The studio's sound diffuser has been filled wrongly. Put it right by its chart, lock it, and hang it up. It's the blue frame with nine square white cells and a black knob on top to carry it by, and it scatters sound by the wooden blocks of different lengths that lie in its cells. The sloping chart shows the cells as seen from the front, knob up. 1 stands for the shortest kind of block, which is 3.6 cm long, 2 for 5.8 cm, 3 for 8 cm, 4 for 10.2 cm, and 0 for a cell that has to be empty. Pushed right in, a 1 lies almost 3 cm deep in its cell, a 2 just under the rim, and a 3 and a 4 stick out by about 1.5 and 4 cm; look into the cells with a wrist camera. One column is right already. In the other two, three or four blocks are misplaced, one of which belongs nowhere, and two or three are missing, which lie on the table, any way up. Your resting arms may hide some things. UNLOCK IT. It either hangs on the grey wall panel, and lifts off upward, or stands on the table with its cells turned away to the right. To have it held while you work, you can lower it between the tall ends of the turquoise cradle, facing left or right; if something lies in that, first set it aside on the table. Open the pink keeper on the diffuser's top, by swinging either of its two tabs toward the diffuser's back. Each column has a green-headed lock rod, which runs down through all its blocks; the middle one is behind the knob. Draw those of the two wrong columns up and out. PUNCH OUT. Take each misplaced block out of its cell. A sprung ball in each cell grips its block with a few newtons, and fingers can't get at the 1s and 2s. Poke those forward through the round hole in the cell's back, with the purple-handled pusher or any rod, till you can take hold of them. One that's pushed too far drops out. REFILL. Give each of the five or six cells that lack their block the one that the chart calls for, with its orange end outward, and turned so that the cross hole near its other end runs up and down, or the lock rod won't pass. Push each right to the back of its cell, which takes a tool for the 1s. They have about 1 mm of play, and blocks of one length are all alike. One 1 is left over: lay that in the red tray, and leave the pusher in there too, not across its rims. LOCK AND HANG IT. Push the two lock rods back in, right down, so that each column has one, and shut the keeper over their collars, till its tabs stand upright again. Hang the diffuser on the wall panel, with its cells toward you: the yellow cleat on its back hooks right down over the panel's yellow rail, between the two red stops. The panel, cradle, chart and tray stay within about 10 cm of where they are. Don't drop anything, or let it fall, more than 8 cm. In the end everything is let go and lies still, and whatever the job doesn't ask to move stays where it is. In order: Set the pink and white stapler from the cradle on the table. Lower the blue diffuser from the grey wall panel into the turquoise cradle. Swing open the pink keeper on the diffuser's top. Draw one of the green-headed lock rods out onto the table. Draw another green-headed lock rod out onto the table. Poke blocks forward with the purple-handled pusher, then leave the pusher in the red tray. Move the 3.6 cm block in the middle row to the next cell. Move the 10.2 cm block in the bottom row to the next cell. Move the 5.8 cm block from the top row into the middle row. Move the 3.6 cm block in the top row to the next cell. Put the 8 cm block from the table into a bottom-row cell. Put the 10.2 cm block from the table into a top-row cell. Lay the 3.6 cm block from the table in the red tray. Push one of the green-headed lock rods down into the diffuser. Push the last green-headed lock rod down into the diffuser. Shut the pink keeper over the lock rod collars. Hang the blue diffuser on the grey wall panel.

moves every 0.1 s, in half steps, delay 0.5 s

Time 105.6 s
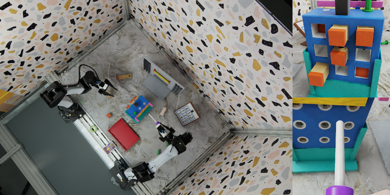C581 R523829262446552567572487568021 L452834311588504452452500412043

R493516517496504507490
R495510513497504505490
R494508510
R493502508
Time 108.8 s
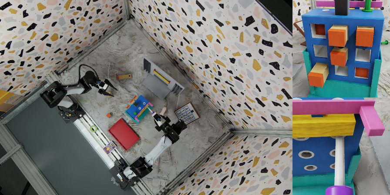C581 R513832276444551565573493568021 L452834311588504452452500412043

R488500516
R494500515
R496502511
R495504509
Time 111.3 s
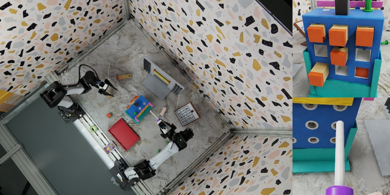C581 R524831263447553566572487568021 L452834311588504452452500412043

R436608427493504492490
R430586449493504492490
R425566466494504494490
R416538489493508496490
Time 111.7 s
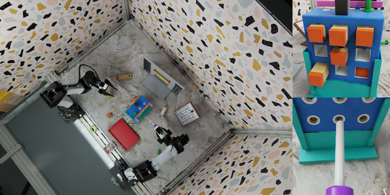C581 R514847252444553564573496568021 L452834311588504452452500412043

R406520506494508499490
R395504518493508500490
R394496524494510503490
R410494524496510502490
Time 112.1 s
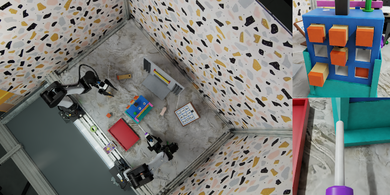C581 R499861241445555563575499566021 L452834311588504452452500412043

R427498523496510502490
R459512523497512501490
R477524519498510499490
R498540515497510498490
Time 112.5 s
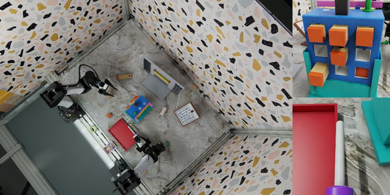C581 R479862241445557561573499568021 L452834311588504452452500412043

R508548514498506496490
R512548511498506496490
R512546507
R510536506
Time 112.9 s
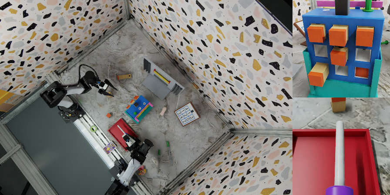C581 R466862242443556561573500568021 L452834311588504452452500412043

R510532506
R509528505498502496490
R506528501
R506522501
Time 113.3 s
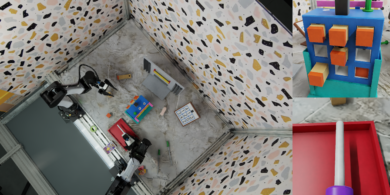C581 R465868242444556561574502567021 L452834311588504452452500412043

R507520500
R506516501
R505516499
R505516499
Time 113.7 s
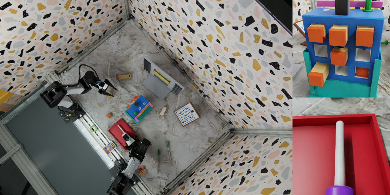C581 R465870243444556561574501567021 L452834311588504452452500412043

R505516499
R505514499
R503510499
R503504499
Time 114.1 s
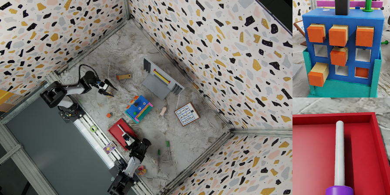C581 R465870243444556561574501567021 L452834311588504452452500412043

hold
hold
hold
R500500500499500502515
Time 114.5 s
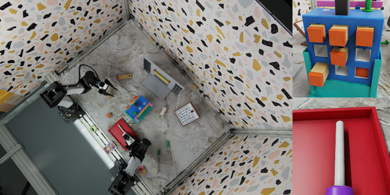C581 R466872243445558561575502566021 L452834311588504452452500412043

R500500500499500502515
R500500500499500502513
hold
hold
hold
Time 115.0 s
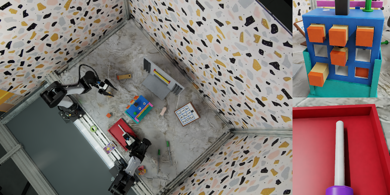C581 R466873243446558561575501566022 L452834311588504452452500412043

R496488495495500504500 L505508496500500504500
R491476488492500507500 L509516492500502507500
R493446489493500505500 L524522486505508515500
R494418494 L535522483510512519500
R503418495494500499500 L553518480515518522500
R507432488489502499500 L558522475516522528500
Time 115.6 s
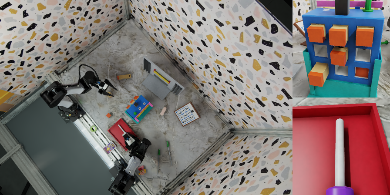C581 R466873242445558560575503566035 L452834311588504452452500412043

R519466471475504495500 L559526474516522528500
R529486461467508490500 L554534473515522530500
R559504446447514479500 L543534476512518528500
R580514433435518469500 L537528480509516524500
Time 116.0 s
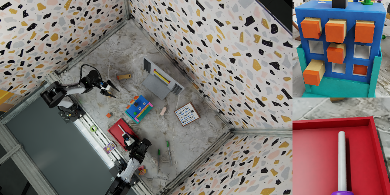C581 R466862243446558561575501566035 L457835309584511448447500415043

R614518422416524461500 L524520486506510517500
R634524411403528456500 L516516488505508512500
R652520416395532454500 L510514490504506509500
R662516422393534453500 L511508493503506506500
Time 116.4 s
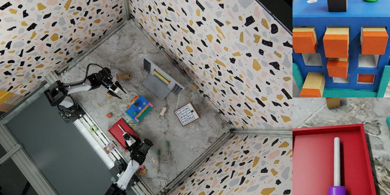C581 R471857241450567556577505563035 L468836306576524440437502422043

R664510444397532455500 L510506494502504504500
R665504458401532455500 L507504495
R648500472413528459500 L505504496
R631494476421526464500 L505504496
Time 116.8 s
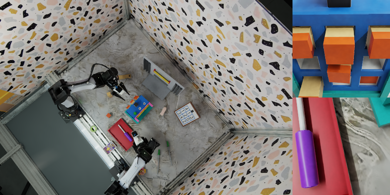C581 R491858235473591530587509549035 L471838304572531438434501425043

R603492476435522472500 L505504496
R582490478444518477500 L505502496
R556490474457514482500 L505502496
R538488473466510487500
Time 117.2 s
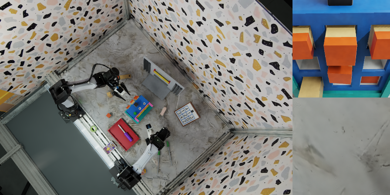C581 R518861235495599489594509532035 L472838304571532437434500425043

R521488475474508492500
R515490478480506495500
R506492481483504497500
R502494480487502499500
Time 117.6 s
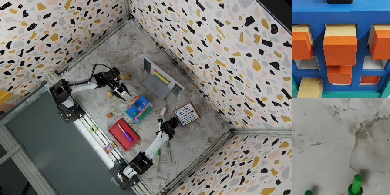C581 R534862238505594467598503522035 L472838304570532437433500426043

R500492479487502499500
R499492481488502500500
R499492481489502499500
R500494484489500499500
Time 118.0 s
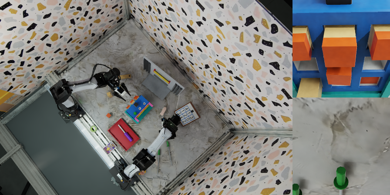C581 R537862238507592461598501519035 L472838304570532437433500426043

R499496486491500499500
R500498488493500500500
R500498493
hold
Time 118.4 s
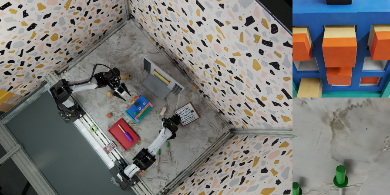C581 R537861237507591460598501519035 L472838304570532437433500426043

hold
hold
hold
L510502494
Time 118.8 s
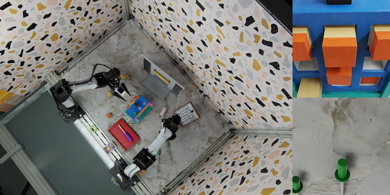C581 R537861236507590456598502519035 L472838304570532437433500426043

L522504490501498498500
L534510480
L542514475
L537512480
L531512483
L524506491498496499500
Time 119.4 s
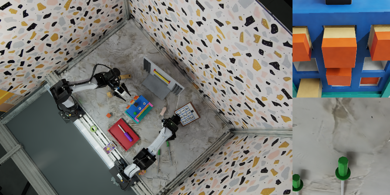C581 R537861235507589456598502519035 L473839302570533436432500426043

L518506492
L513506494
L512502495
L507498500
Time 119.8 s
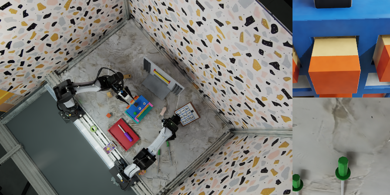C581 R537861235507589456598502519035 L478842297569533436432501427043

L504500500
L502500504
hold
L501502503497498501460
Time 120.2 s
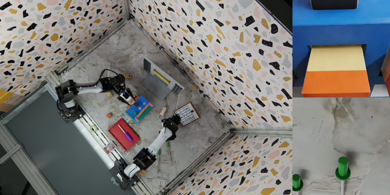C581 R537861235507589456598502519035 L480843296569533436432501427043

L501502503497498501460
L501502503499498502476
L499502502500498500476
L499502502500500500476
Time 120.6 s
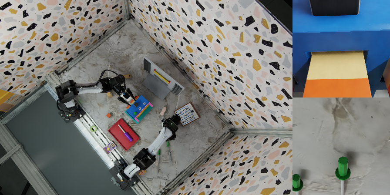C581 R537861235507589456598502519035 L481843296570533436432501427043

hold
hold
hold
hold
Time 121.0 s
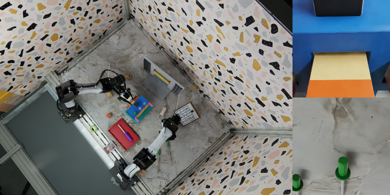C581 R537861235507589456598502519035 L481842296570532436432500426025

L490502506
L480502514
L466504522
L455504530499504502490
L439504541
L427504551500500504490
L433490545499500506490
L445472531500502504490
L471452518502502504490
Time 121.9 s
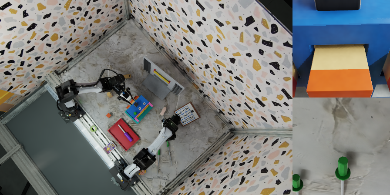C581 R537861235507589456598502519035 L479843298570531435432501427025

L493434517503502502490
L509434521507500500490
L513448526509496501490
L514484524508494502490
